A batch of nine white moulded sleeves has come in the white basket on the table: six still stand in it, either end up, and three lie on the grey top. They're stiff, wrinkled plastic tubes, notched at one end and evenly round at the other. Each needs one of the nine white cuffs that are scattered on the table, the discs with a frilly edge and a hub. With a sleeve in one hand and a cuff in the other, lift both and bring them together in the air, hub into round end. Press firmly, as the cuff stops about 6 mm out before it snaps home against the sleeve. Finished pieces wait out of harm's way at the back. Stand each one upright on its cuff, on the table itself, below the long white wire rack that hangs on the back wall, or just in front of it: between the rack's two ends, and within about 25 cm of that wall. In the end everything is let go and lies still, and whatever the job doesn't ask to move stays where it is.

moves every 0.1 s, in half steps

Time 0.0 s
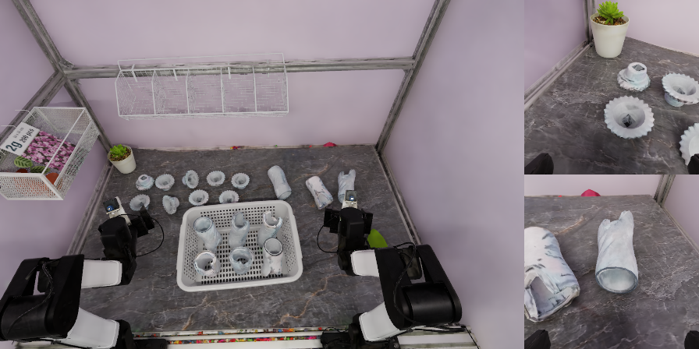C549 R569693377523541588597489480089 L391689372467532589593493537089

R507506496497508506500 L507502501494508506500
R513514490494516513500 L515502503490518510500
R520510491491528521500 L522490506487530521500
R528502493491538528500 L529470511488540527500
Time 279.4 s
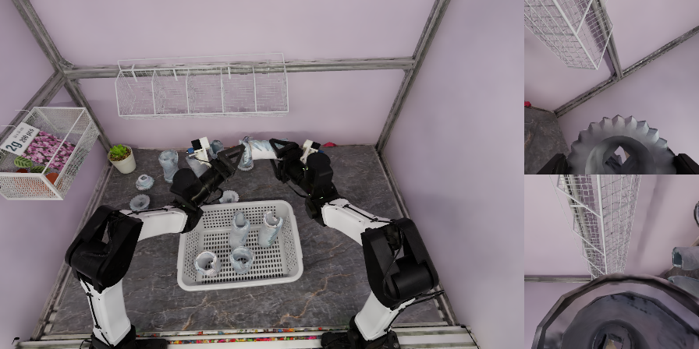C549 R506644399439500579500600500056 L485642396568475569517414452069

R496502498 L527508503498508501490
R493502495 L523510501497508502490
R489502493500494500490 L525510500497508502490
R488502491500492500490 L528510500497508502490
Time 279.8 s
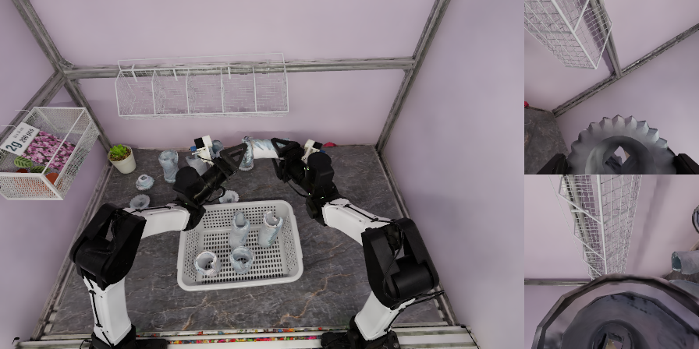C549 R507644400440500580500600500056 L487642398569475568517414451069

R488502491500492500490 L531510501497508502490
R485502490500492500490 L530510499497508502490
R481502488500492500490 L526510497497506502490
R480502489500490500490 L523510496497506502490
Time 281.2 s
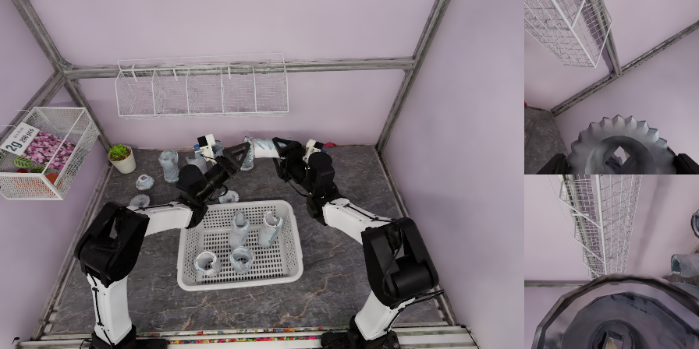C549 R508644401441500581500600500056 L489643399570475567516414451069

R484500488500492500490 L517508493
R485500490500492500490 L514508492
R485500490500492500490 L514508492
R485500490500492500490 L514506492
R485500490500492500490 L514508492
R485500490500492500490 L514508492
R485500490500492500490 L514506492
R485500490500492500490 L514506492
R485500490500492500490 L514508492
R485500490500492500490 L514506492
R485500490500492500490 L514508492
R485500490500492500490 L493502488497496499506
R485500490500492500490 L474496483499488498500
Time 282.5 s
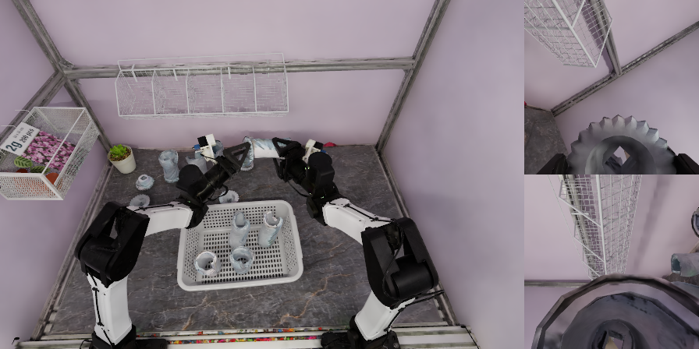C549 R507644401440500580500600500056 L489643399570475567516414451069

R485500490500492500490 L477496481499490498521
R488498491501494502490 L482494480500494500520
R504494500503502501490 L477494479501498502513
R554496534503524498490 L451494479502496503500
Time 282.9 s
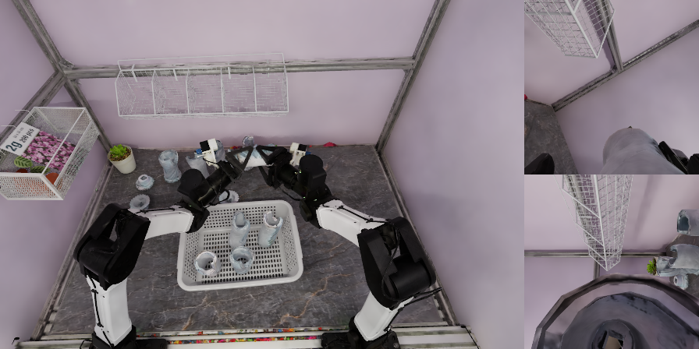C549 R496645393427501568500600499056 L490645395571477567516413453088

R568496542508528491490 L432504481503494514500
R562494541512528484490 L421512483505494525500
R557500544523524471490 L428518502507492537500
R555504549529522463490 L443528516507492549500
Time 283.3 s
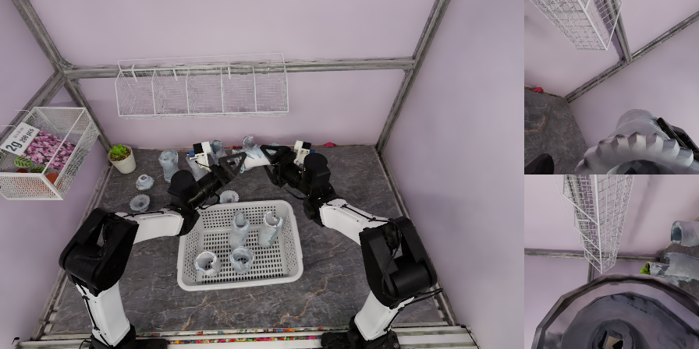C549 R499646395427502568507600505056 L485648393574485566526416452088

R558514561534522455490 L460534523506492554500
R557526571537522452490 L466534529506492559500
R553540573534520451490 L463528532507492558500
R550550573532520447490 L462520531512494558500
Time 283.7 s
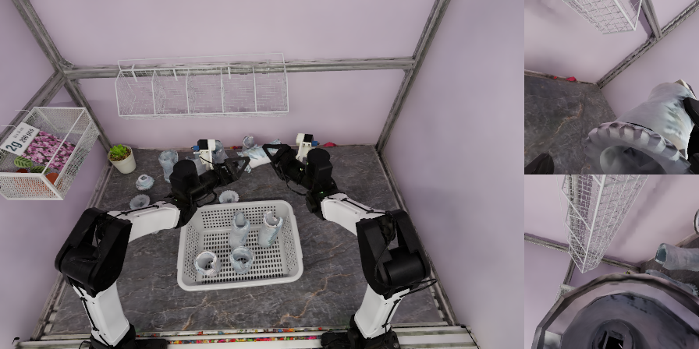C549 R502649401427505568526594521056 L484655397576505565547426451088

R549554571529520447490 L461514529514496557500
R549554571529520447490 L461514529514496557500
R550554573528520445490 L461516529512494558500
R553558573528520445490 L459522530510494559500
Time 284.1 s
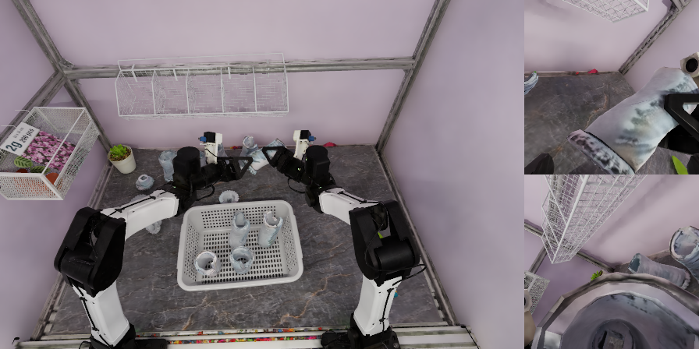C549 R503657407427511568545582535056 L485656400575520563561444445088

R553560573527520443490 L457528534510492559500
R554562571527520443490 L454536537508488560500
R554562571525520442490 L454548540504484560500
R557562571525520442490 L451556539501478559500
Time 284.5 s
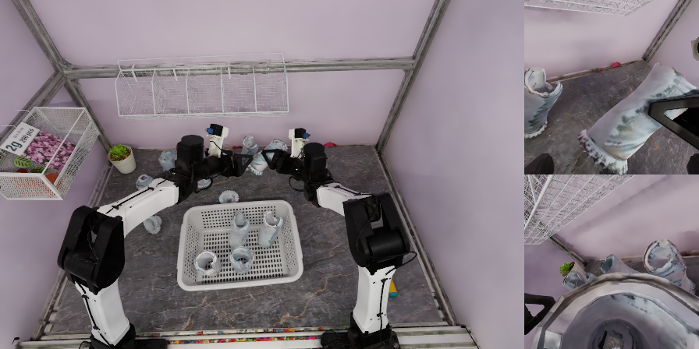C549 R504664413429518568561564547056 L483657405567534566574464443088

R559562572524520441490 L449560536501474559500
R562564573524520441490 L451558530501472559500
R562566573523520439490 L452554529503470558500
R564568572523522439490 L449550531503468558500
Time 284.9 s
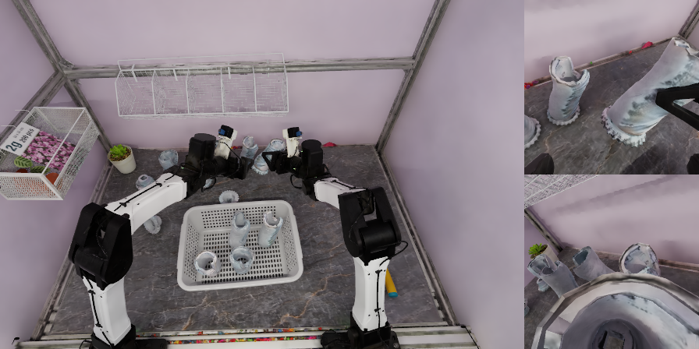C549 R505671420431525568571541557056 L482664408552548571584485448088

R566568573523522439490 L446550531503468558500
R566568573522520437490 L443548530500466557500
R568568572521520440490 L440554520495462551500
R568568572519520441490 L436558513488458548500
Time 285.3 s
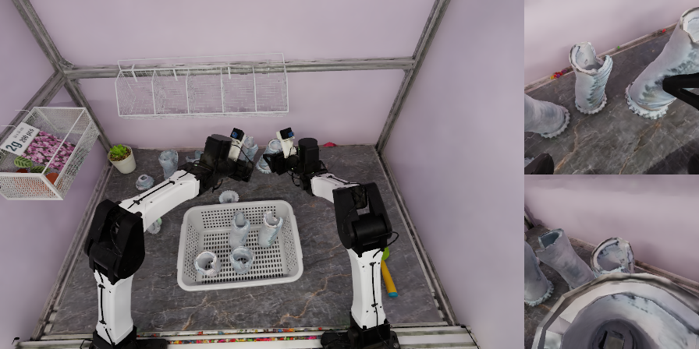C549 R506678427436531570576516563056 L481670410532558575590506457088

R564566572514522451490 L433564499481454540500
R556564574509524458490 L429566492476450534500
R547556575504524470490 L428568483471446530500
R540548574500526479490 L431568479470446528500
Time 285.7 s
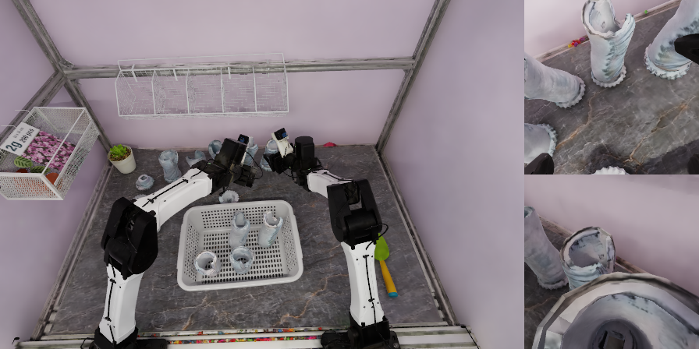C549 R506684435439534572577502564056 L479678408510570571594516471088

R537538562498524485490 L436566472466450521500
R541532552498526488490 L440566463461454515500
R547528538498526488490 L440558456455460505500
R548524532496526489490 L441552453452462497500
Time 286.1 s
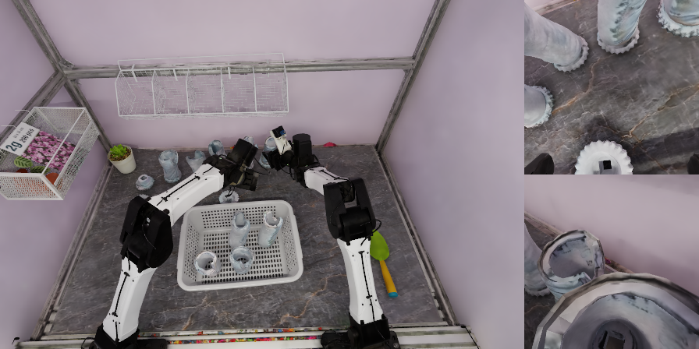C549 R506686439440534573577501563056 L478686404497581558597516483088

R550524527496524489490 L441548448449464492500
R549524525497524490490 L444548446448466490500
R549524525497524490490 L440548451448466490500
R549526525497524490490 L439546457452468493500
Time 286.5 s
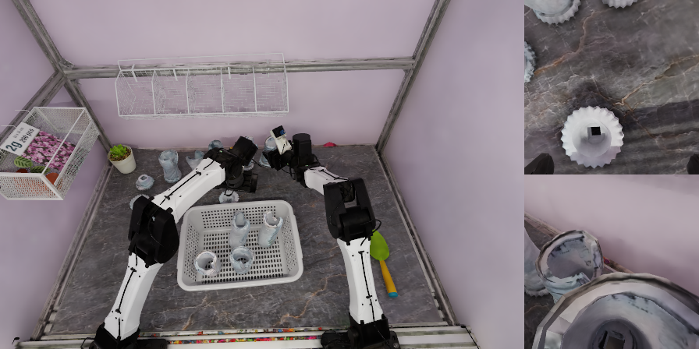C549 R506686440441535573578500563056 L477690398499592540599505491088

R543524524497522490490 L443540461459472496500
R536518519498520492490 L449534467464474497500
R529508515501516493490 L452530472467476498500
R523498512502512495490 L450528477469476497500
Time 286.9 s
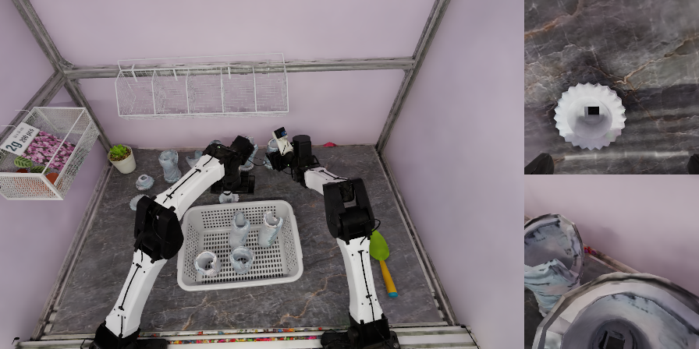C549 R510689441448538576582499557056 L476693395501597526600499498088

R514496508502506496490 L450524489477478499500
R505494504 L448522497485482502500
R498494501 L454516503491484505500
R497494499 L456514504492488507500
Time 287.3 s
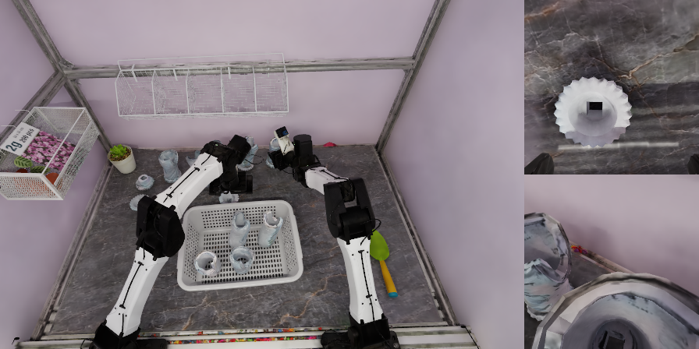C549 R511689442450539578583497555056 L474694394503598521600497502088

R496496498 L458512503494488506500
R496496498 L458514503492488507500
R496496498 L457512501492488507500
R496496498 L457512501493488508500
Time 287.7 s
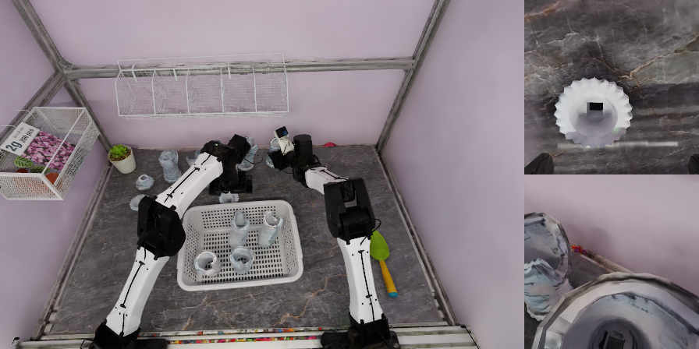C549 R511689442450539578583497555056 L473695394503598520600497503088

R496496498 L462512501495490507500
R496496498 L472508500497494506500
R496496498 L486508496498498505500
R496496498 L495504496
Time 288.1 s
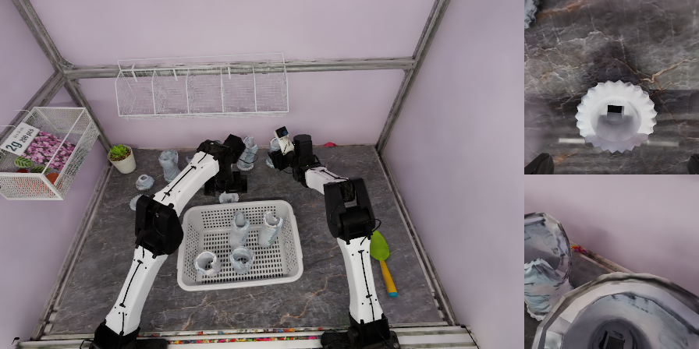C549 R511689442450539578583497555056 L469696395500598517600499507089

R497498499
L503494501
L503494501
L503494501
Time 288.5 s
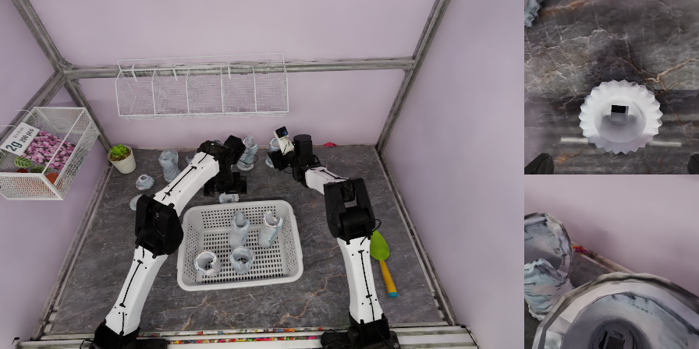C549 R511689442450538577583497556056 L468697394498599517600500507089

L501494502
L501494502
L501494502
L502492503
L503488505
L503488505
R500504500 L508488526513500495500
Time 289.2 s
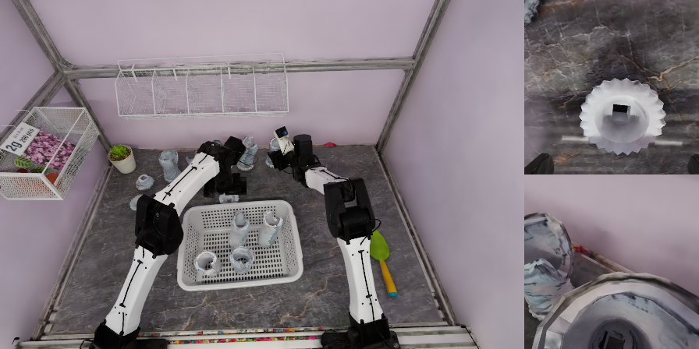C549 R511689442450538577583497556056 L468698394498599517600501507089

R498510501502500499490 L513488548522498490500
R498520501 L513502548526498492500
R499530503 L508516539525498495500
R501540502 L500524516518498499500
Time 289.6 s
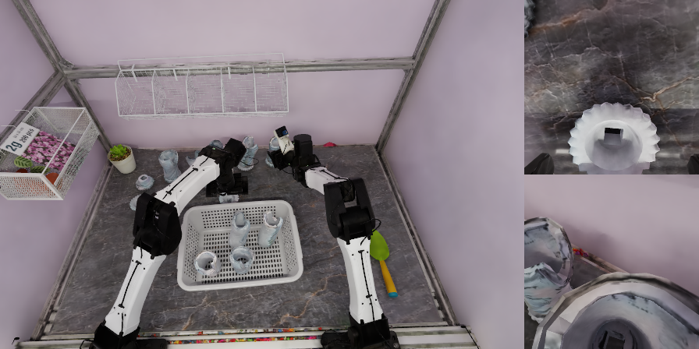C549 R511688443449537578583496556056 L469702398499597523600499507089

R502550499 L500518509512500500500
R502552496 L503504510511500499500
R502548495 L505500513510500497500
R504542495495502498490 L503504510506500499500
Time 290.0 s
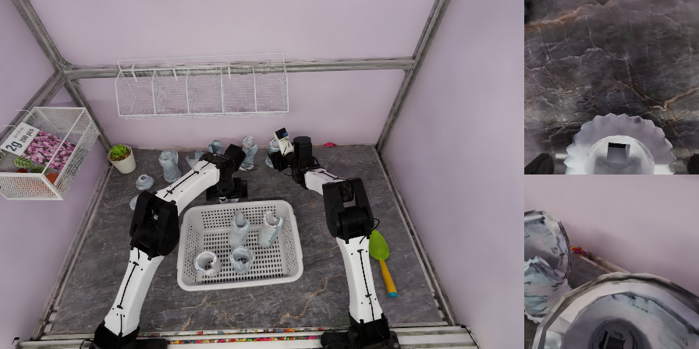C549 R511690443449536578583496556056 L469706398499597526600499508089

R504540495495502498490 L502506508
R504540495495502498490 L501504506
R503540494494502497490 L498512501
R503540494494502497490 L496514498498500501500
